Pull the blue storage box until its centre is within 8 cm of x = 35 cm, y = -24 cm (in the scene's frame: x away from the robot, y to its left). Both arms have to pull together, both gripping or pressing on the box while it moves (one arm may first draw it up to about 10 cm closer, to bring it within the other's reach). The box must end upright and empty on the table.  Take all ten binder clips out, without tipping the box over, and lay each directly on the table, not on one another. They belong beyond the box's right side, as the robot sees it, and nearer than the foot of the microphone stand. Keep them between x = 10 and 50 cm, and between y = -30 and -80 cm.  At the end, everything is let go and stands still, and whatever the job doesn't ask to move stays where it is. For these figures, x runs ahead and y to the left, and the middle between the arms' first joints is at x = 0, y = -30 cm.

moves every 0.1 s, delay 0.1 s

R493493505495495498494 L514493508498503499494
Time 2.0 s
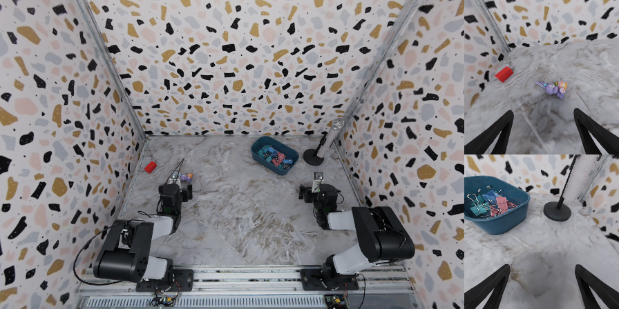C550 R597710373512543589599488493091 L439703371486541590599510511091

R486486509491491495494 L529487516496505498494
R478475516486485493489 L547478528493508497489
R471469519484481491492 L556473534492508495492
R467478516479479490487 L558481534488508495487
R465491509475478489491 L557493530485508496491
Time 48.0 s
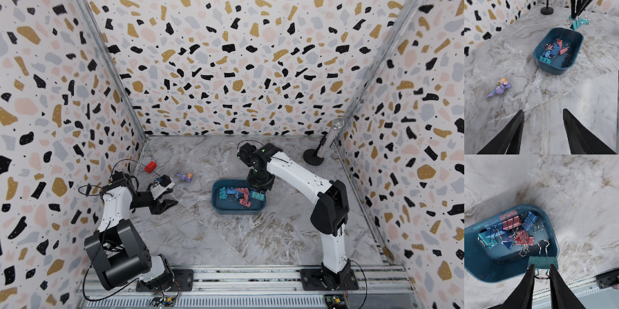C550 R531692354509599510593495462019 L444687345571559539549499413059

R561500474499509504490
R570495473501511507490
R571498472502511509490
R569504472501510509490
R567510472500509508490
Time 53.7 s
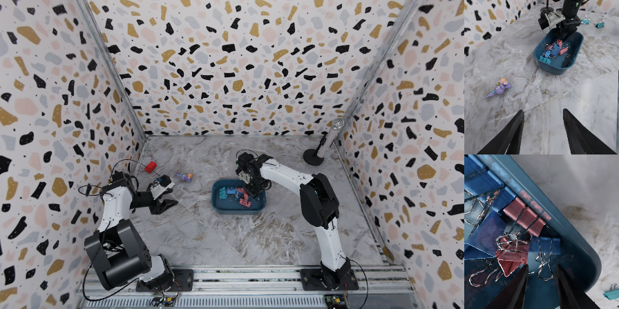C550 R530715364506599511573488568038 L444687345571559539549499413059

R502502499
hold
hold
hold
R500499499500500500462
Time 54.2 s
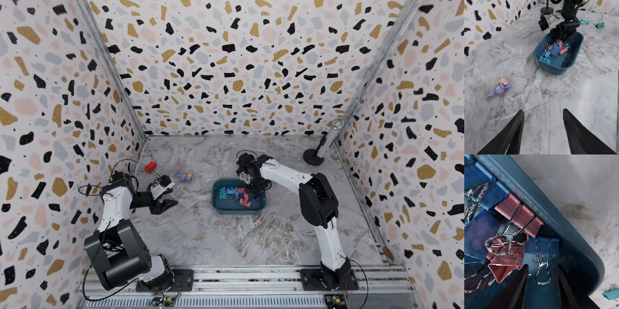C550 R531716364507599510573488568038 L444687345571559539549499413059

R500499499500500500462
R500499499500500500481
R500499500500500500481
R500499500500500500481
R500484500
R500469500
R500454500
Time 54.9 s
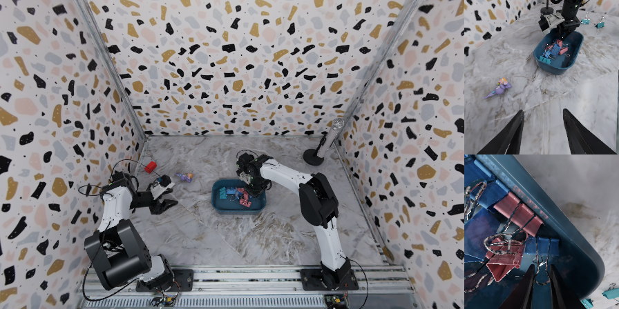C550 R531716364508599510573488568020 L444687345571559539549499413059

R498444502
R500440500
R502438497
R504456495
R506477493
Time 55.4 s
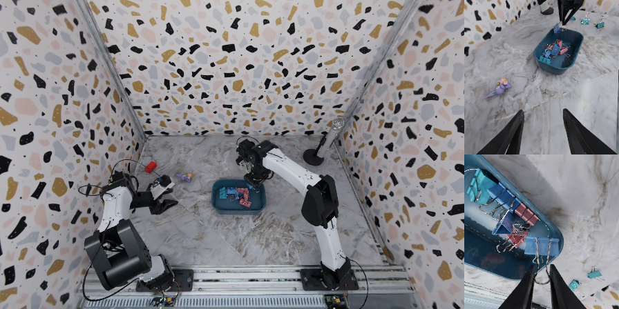C550 R530698366506599512573488567020 L444687345571559539549499413059

R507497492496500497490
R504500495497499498490
hold
hold
R499499501
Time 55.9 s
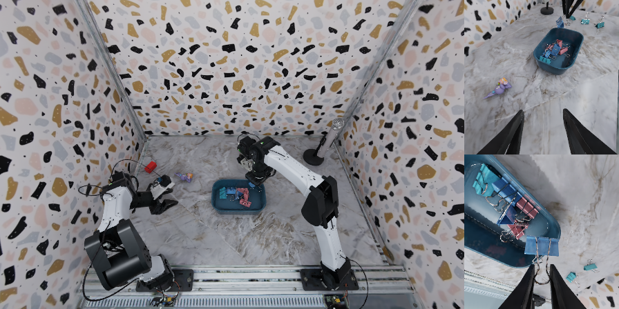C550 R531692364508599510572488568020 L444687345571559539549499413059

R498498502
R498497502
R498497501
hold
hold
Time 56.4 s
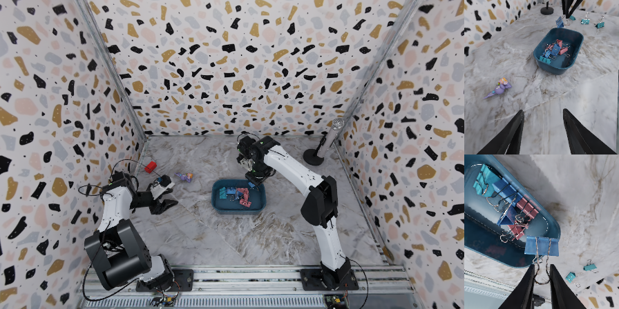C550 R531692364508599510572488568020 L444687345571559539549499413059

hold
R517500505500504500490
R535499510500507500490
R558501516500512500490
R573497519502514501490
R576493522505514502490
R574494523507513502490
R571501523506512501490
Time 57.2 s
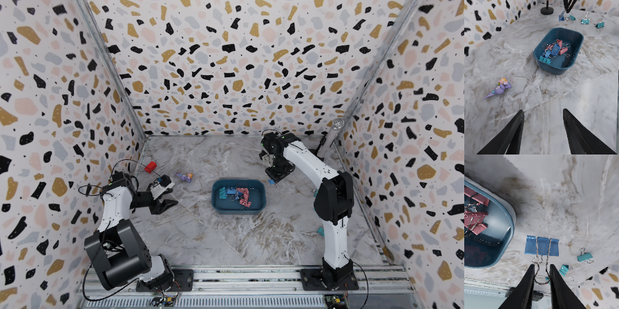C550 R557696370512599504583488554020 L444687345571559539549499413059

R570508522505512500490
R557521518505509500490
R543532515505506500490
R522541509504502500490
R505543509505499500490
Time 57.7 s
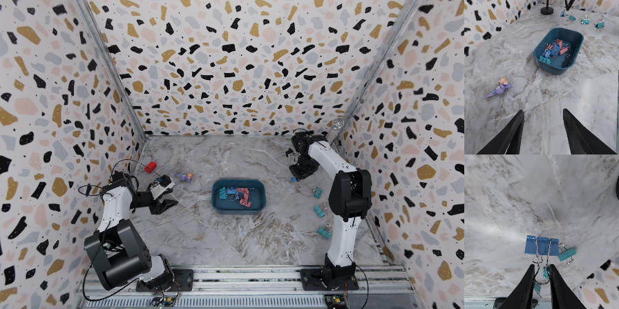C550 R582703375512599502591488539020 L444687345571559539549499413059

R498536509506498500490
R498530509505499500490
R498518508504499500490
R498510506503499500490
R499506503502500500525
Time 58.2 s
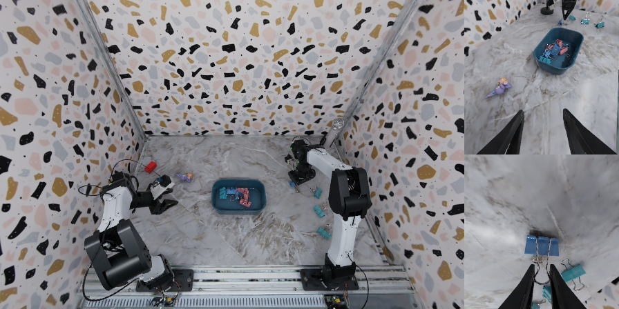C550 R584715377512599505591487539020 L444687345571559539549499413059

R499505500501500500525
R499505498500500499521
R499506497
R499505497
R499503498
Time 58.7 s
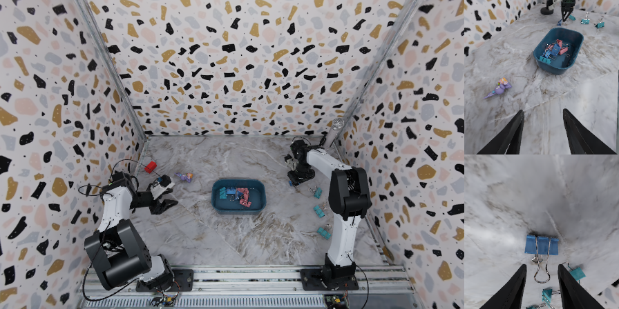C550 R584716378512599507591486539043 L444687345571559539549499413059

hold
hold
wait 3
R498486498
R496472497
R493458496
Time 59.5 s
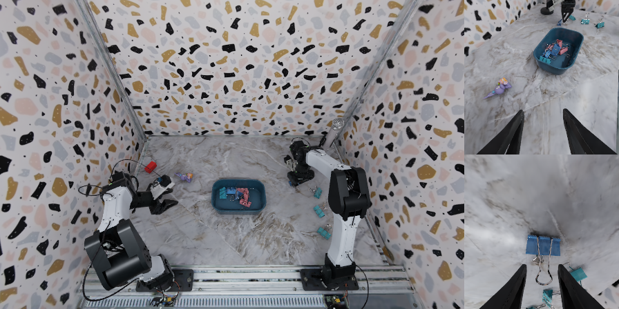C550 R583717377513599507591486539043 L444687345571559539549499413059

R490447499502500501500
R470449493501493502500
R452453485499487503500
R432460478498480505500
R422465475497477506500
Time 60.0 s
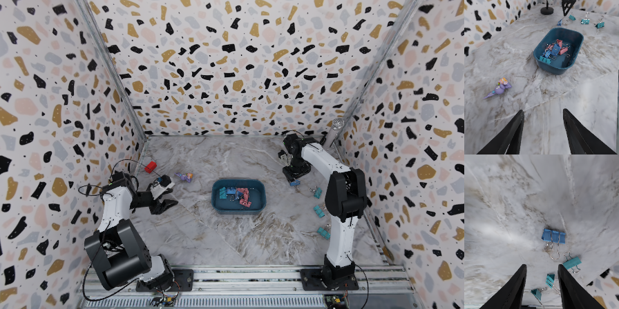C550 R572705376512599506587486548043 L444687345571559539549499413059

R420473474496477507500
R420480474495477507500
R420492474494477506505
R421501473492477505505
R432510476492480504500
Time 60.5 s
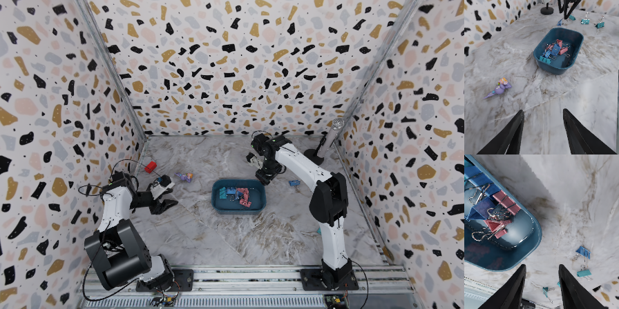C550 R542696370504600509570491571045 L444687345571559539549499413059

R443514480493483504500
R469524487495490503500
R487531494496495503500
R497531499498498503500
R497527503500499503500
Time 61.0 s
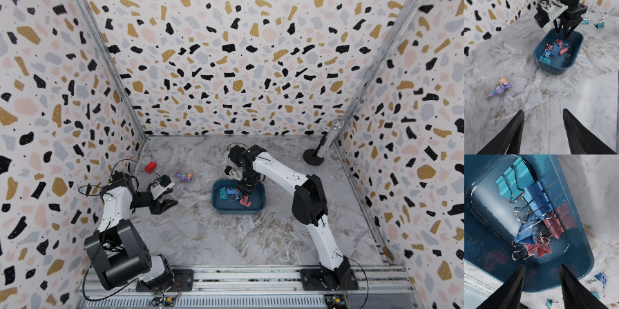C550 R521707361503600501554498584048 L444687345571559539549499413059

R495518507502499505500
R494513508502499505500
R495507506501499504500
R496501506501499504500
R497500504500500503500
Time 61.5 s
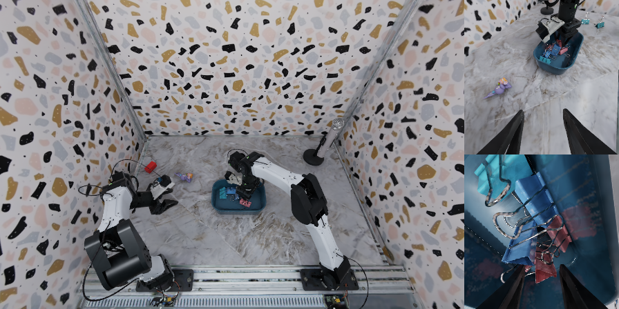C550 R521715362502600502553498585048 L444687345571559539549499413059

R499500502
hold
hold
hold
hold
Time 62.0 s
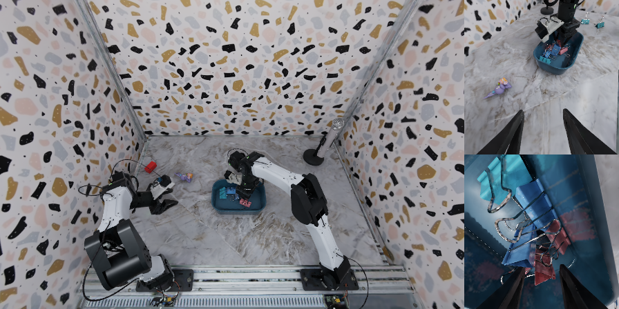C550 R520715362500600502553498585048 L444687345571559539549499413059

hold
hold
hold
hold
hold
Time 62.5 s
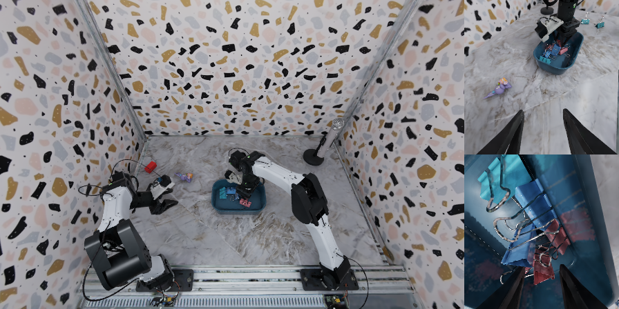C550 R520715363499600502553499585048 L444687345571559539549499413060

R500500500500500500460
R500500500500500500460
R500500500500500500472
R500500500500500500477
R500500500500500500477
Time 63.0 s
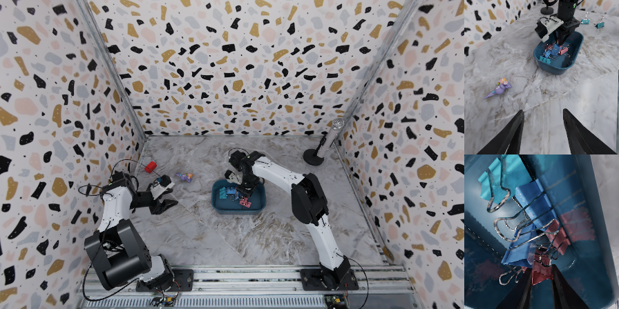C550 R520715363499600501553499585024 L444687345571559539549499413060

R500500500500500500477
R507495500
R513489500
R514478500
R513466499
R509451499
R504437500504499501490
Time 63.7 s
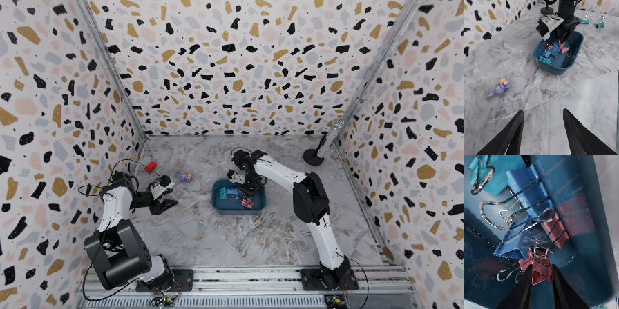C550 R523713362500600498554502584024 L444687345571559539549499413060

R504431499505499502490
R507432494504499502490
R509448492
R509463492
R508476493
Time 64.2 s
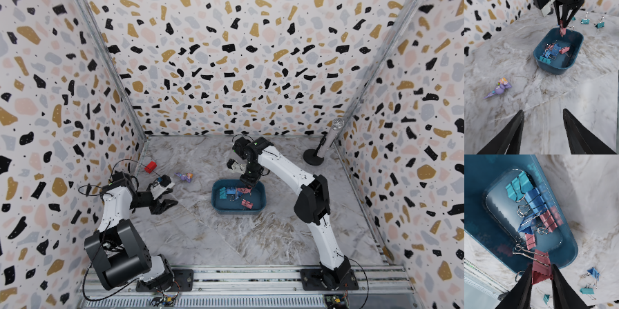C550 R522697364497600502553500585024 L444687345571559539549499413060

R507481496
R505482499503500501490
R504482500504500501490
R503483501504501501490
R501486501504501501490
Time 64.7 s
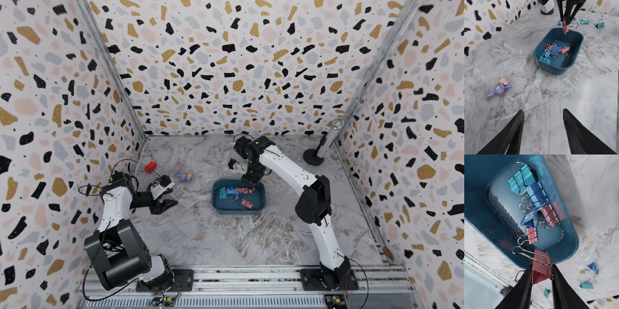C550 R524694362498600500553501585024 L444687345571559539549499413060

R500492502
R500498501
R499502501
R499502500
R499502500
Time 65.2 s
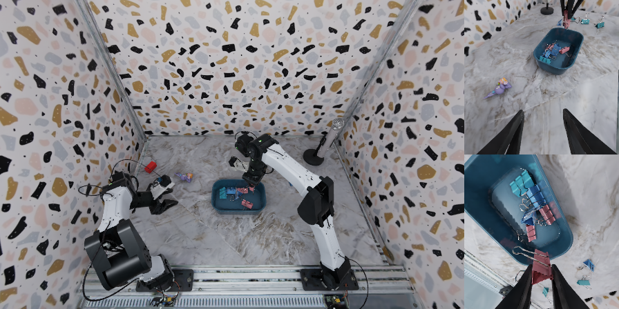C550 R524690362497600503553499585024 L444687345571559539549499413060

R499502500
R499502500
R499502500
R499502501
R499502501
R500502501
R520502501501503501490
R540502500502506501490
R566501499504510501490
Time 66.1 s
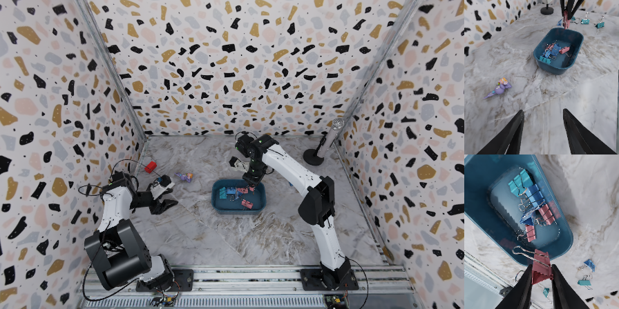C550 R527692361498600503554499584024 L444687345571559539549499413060

R577494504508512504490
R581496507511512505490
R580502508511511504490
R578511508511509503490
R577515508510508502490
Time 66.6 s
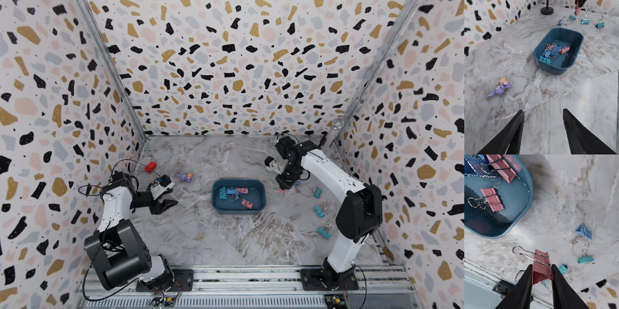C550 R561692359497600508572496569024 L444687345571559539549499413060

R567527507509506502490
R556535508509504502490
R530547508507500501490
R509553509506496502490
R497543511506495502490
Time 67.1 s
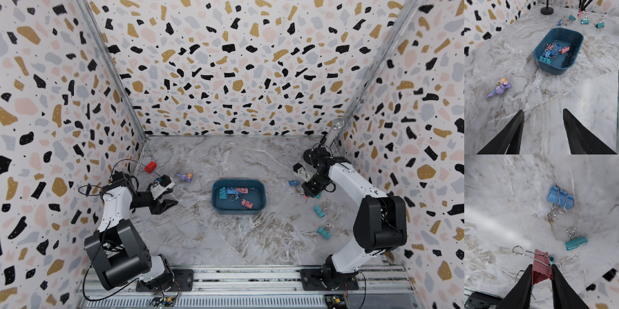C550 R587705357499599514582493557024 L444687345571559539549499413060

R495534512505495502490
R496521511504496502490
R496513508502497502490
R496510503501497502523
R496510500499497502523
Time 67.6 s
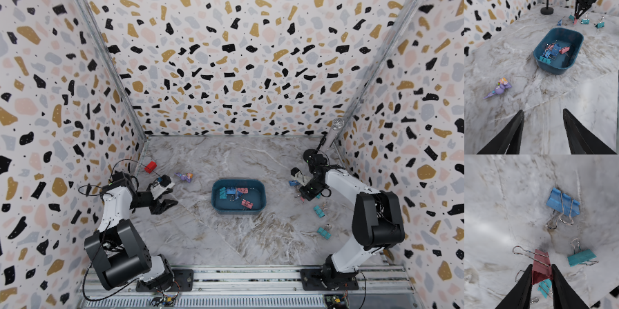C550 R587713360499598519580490559024 L444687345571559539549499413060

R496510498498497502520
R497510497497497502500
R497509496497498501500
R498507497
R499503498
